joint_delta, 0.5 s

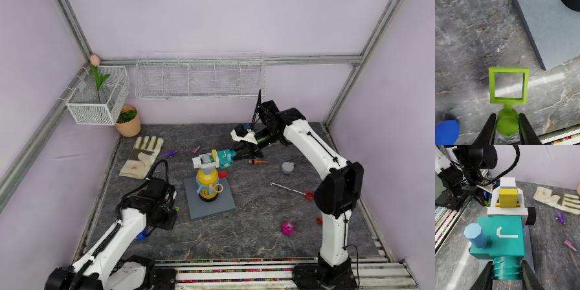R joints 23 118 118 -74 -57 -73, 348 -5 266, -19 84 -51, 97 23 2, 33. L joints -14 60 35 -51 3 -1, 183 240 77, 19 -14 -97, -25 -96 9, 23. Camera -110 67 878, 63 -2 -77, -2 -100 0

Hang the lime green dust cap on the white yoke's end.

R502505501504493498467 L616474471800840156477
